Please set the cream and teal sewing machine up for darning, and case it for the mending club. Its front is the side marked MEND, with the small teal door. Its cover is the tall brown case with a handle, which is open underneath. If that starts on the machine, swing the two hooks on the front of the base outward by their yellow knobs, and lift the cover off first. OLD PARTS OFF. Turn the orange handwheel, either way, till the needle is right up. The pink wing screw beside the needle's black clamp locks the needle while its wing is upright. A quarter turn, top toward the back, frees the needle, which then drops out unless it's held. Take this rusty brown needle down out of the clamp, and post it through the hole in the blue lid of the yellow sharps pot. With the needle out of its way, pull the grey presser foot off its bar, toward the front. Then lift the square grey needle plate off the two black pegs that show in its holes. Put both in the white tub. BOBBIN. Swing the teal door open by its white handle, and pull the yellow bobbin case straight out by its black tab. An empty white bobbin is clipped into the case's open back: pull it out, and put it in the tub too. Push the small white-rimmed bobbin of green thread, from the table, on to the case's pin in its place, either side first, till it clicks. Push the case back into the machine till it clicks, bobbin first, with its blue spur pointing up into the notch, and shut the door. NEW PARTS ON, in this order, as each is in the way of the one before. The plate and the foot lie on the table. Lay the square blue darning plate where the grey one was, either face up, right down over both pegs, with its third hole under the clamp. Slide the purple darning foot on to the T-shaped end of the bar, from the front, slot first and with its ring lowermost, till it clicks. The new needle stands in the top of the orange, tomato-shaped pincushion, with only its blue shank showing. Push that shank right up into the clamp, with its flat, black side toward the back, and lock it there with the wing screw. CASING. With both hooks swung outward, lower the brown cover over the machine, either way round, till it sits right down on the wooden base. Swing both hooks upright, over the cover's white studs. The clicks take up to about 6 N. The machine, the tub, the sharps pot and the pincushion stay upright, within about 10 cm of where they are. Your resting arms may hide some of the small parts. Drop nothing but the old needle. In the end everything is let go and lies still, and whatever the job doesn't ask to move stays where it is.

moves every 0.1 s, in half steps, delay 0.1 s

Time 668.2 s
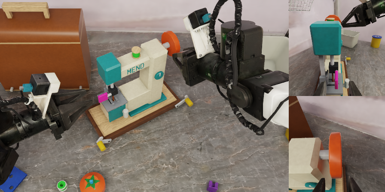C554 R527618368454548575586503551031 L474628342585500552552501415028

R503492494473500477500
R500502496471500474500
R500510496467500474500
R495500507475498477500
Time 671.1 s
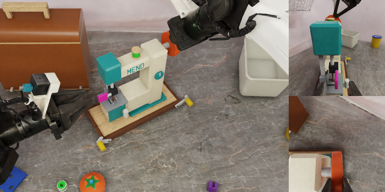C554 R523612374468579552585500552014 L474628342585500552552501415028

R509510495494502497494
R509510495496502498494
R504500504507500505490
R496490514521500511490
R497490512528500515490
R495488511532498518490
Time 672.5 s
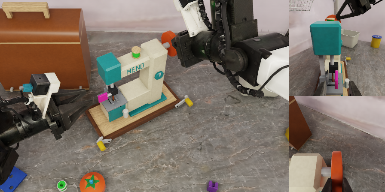C554 R524613372456553572585499552014 L474628342585500552552501415028

R497484508538498521490
R495484507538498521490
R495484507538498521490
R497484508538498521490
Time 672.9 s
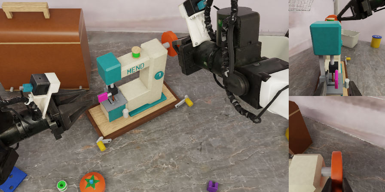C554 R525614372452538579585499552014 L474628342585500552552501415028

R497484508536498520490
R497484508536498518490
R497484506536500518490
R497482506536500518490
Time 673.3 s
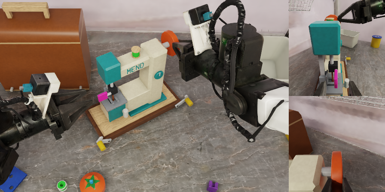C554 R525615371450527582585499552014 L474628342585500552552501415028

R497482506538500519490
R499482506538498519490
R500484502536498518490
R500484500536498518490
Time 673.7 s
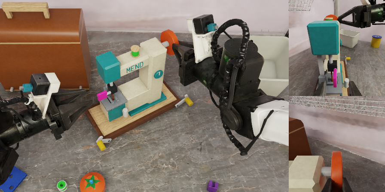C554 R524615372448512585585499552014 L474628342585500552552501415028

R500486498534498518490
R500486496532498516490
R500490496528498515490
R503494494527498513490
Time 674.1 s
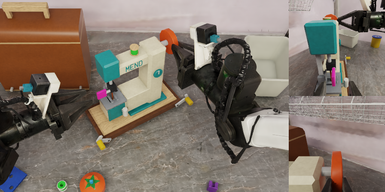C554 R524616372448498585585499552014 L474628342585500552552501415028

R500506496519498510490
R500516496511498507490
R500516496506498503490
R502514496
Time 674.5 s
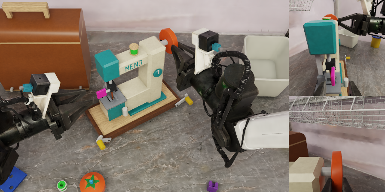C554 R524616372448489585585499552014 L474628342585500552552501415028

R500514496
R500514496500500500518
R500514496500500500518
R502512496500500500515
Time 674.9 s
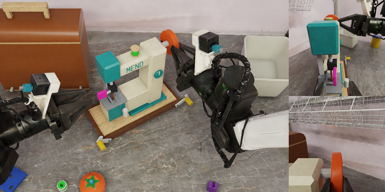C554 R524619372448491585585500552030 L474628342585500552552501415028

R503496494
R503480494508500503500
R500478496508500503500
R505476489510500503500
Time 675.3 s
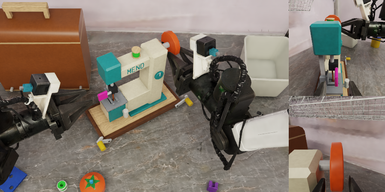C554 R524621372448493585585500552031 L474628342585500552552501415028

R508478483510500503500
R511478479508498503500
R510474483508498503500
R510468483510500503500
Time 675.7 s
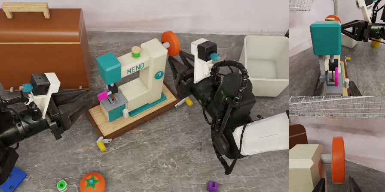C554 R525623370448494585585500552031 L474628342585500552552501415028

R512466483510500503500
R512472481508500503500
R510472485508498503500
R507472491508498503500
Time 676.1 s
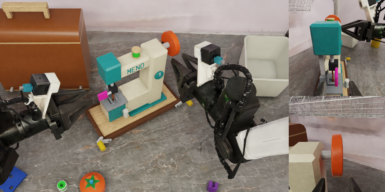C554 R527623368449494586586500552031 L474628342585500552552501415028

R505470495508498503500
R501470494508498503500
R501470494508498503500
R501472494508498503500
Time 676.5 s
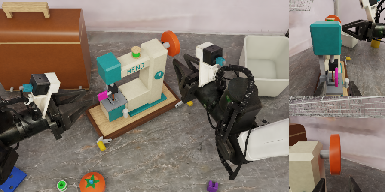C554 R527622368449493586586500551031 L474628342585500552552501415028

R500476496506498503500
R500486498
R500496500
hold
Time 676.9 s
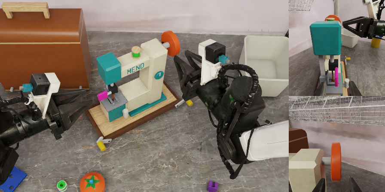C554 R528619367448490585585499552031 L474628342585500552552501415028

hold
hold
R503516494487500494500
R505530489475500489500
R506528485468500484500
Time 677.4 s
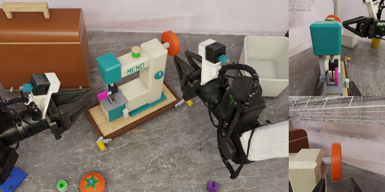C554 R528618366448493585585500552031 L474628342585500552552501415028

R506530487466502482500
R503534492464502482500
R500538498462500481500
R500532502464500482500
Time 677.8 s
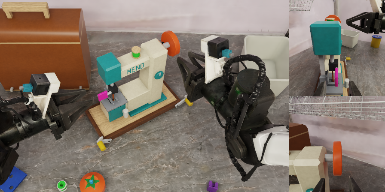C554 R529618364448505585586501552031 L474628342585500552552501415028

R498520504466500480500
R500514502468500480500
R498512500468500480500
R500514498466500480500
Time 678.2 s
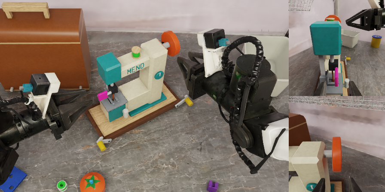C554 R529617364449518584585501552031 L474628342585500552552501415028

R500516496466502480500
R502514496466502480500
R503512494466502480500
R501510494464502478500
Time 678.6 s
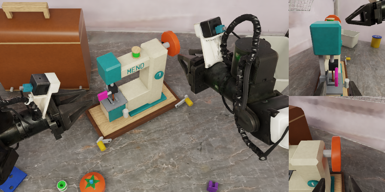C554 R529616365450532581585501552031 L474628342585500552552501415028

R501508492464502478500
R499508490464500478500
R497516488462500477500
R497524488461500475500
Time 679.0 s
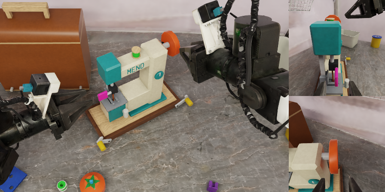C554 R530610365454544577586501551031 L474628342585500552552501415028

R495532489457500475500
R495538489455500473500
R495538487455498473500
R496536483455498473500
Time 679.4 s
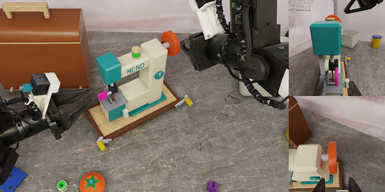C554 R529608367458557571586501550031 L474628342585500552552501415028

R498536484455498473500
R496534483457498473500
R496532483457498473500
R496532483461498475500
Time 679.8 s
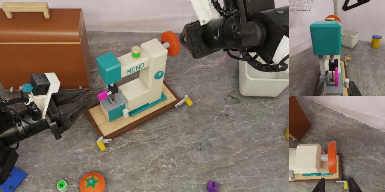C554 R528605369464570561586500550031 L474628342585500552552501415028

R496530485462498477500
R493528491470498480500
R488524499478498483500
R483538504483496488500
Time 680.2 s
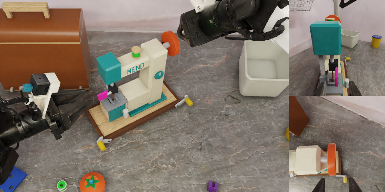C554 R527604371467576556586500550031 L474628342585500552552501415028

R481550510487496490500
R483564510487498490500
R481570510487498490500
R483556506489498493491
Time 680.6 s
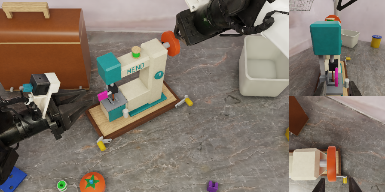C554 R526607373468578554586500550031 L474628342585500552552501415028

R486548500489498493491
R490542499489498493482
R490538497491498493485
R490536497491498493491
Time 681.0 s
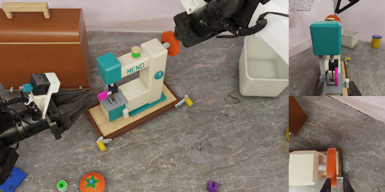C554 R526609373468578554586500551008 L474628342585500552552501415028

R490536497491498493500
R493534495491498493500
R496522496493498495500
R498518496494498497500
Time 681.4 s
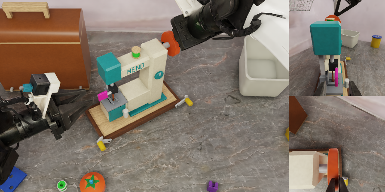C554 R525611373469579553586499551006 L474628342585500552552501415028

R493508505506498503500
R488498515519498510500
R488496513526498515500
R488496513532498518500
R491496511532498520500
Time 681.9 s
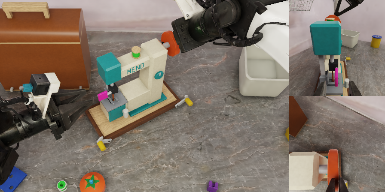C554 R525611373467573559586498551006 L474628342585500552552501415028

R491496511532498520500
R491498509530496522500
R491498507530496522500
R493500505527496523500
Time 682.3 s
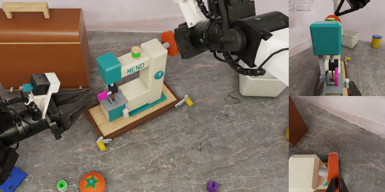C554 R525610374462560570586496551006 L474628342585500552552501415028

R496504502525496523500
R498506498523496523500
R501508494522496521500
R501512492520496520500
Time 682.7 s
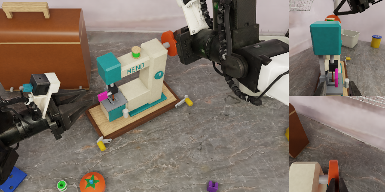C554 R524610374456544578586495551006 L474628342585500552552501415028

R503512490520496518500
R505514489518496518500
R506516487518496518500
R506518487516496518500
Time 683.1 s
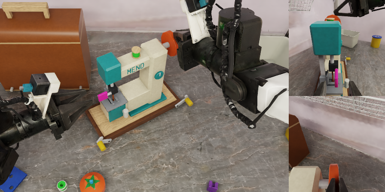C554 R524609374452526584586495550006 L474628342585500552552501415028

R506518485516496516500
R506520485514496516500
R506520487514496516500
R505520489514496516500
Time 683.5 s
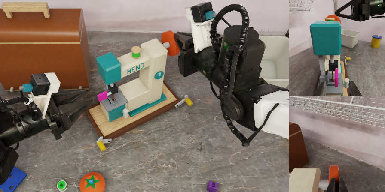C554 R525610373451514586587495550006 L474628342585500552552501415028

R503520490514494516500
R505522489514494516500
R505524489513494514500
R505526489513494514500
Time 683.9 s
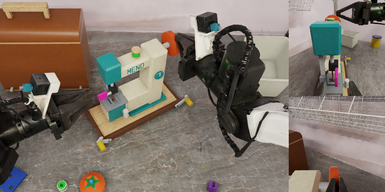C554 R525610373451499587587496549006 L474628342585500552552501415028

R503528490511494511500
R503532490509494511500
R503538492505494509500
R503550494497494506500
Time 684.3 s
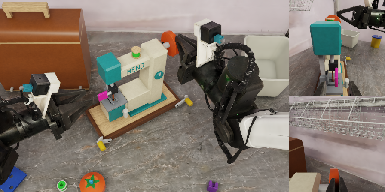C554 R525610372451485586587496549006 L474628342585500552552501415028

R500562496490494503500
R500562496484496500500
R500562498480496496500
R500562498478496495526
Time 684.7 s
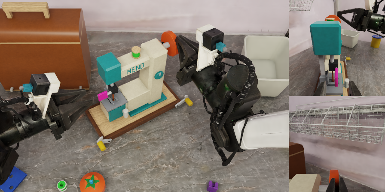C554 R525610372451480585587496549012 L474628342585500552552501415028

R500560500477496493526
R498560500477494493514
R500530496486496498500
R504490496
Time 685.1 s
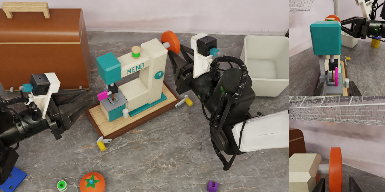C554 R524621372449494586586499551031 L474628342585500552552501415028

R506474497507500505500
R511482489500500500500
R514494480493500495500
R517496476487500492500
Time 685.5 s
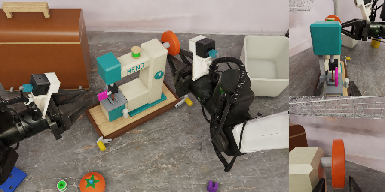C554 R525623370448498585585501552031 L474628342585500552552501415028

R518494480483502490500
R514492487481502488500
R511498491478502485500
R509498495478502483500
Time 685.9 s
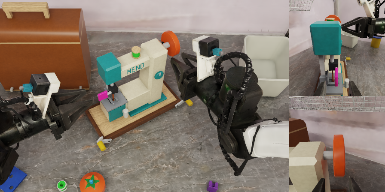C554 R526622367448508585585503552031 L474628342585500552552501415028

R506490501478502483500
R503460508489500487500
R501436512499500490500
R501444510503500492500
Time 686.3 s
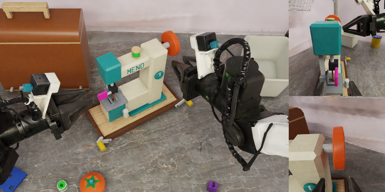C554 R526620367449520583585503552031 L474628342585500552552501415028

R503458506505500495500
R504472504504502496500
R504472504506502497500
R501466506510502499500
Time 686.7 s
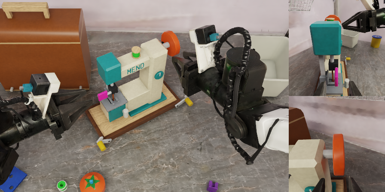C554 R527621367449523583585503552031 L474628342585500552552501415028

R501462506512502499500
R501460506512502499500
R503466506510502501500
R504478504506500501500
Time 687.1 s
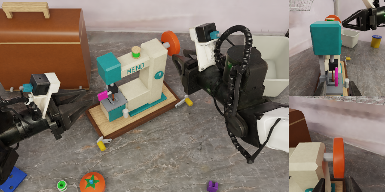C554 R526617367449520583585500552031 L474628342585500552552501415028

R502494502
hold
R502504502
R502504500
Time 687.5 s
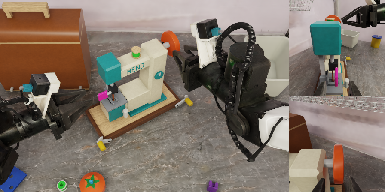C554 R527616368449519584585500552031 L474628342585500552552501415028

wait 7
R502518496485502492500
R503534494470502484500
R503528494464502482500
R501514492466500482500
R501510488468500480500
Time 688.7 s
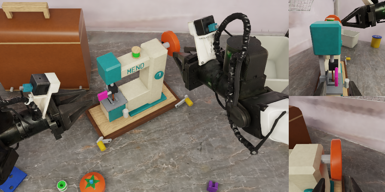C554 R527617369451533581586501552031 L474628342585500552552501415028

R504510486466500480500
R504510486466500480500
R502512484466500480500
R500518484464498478500
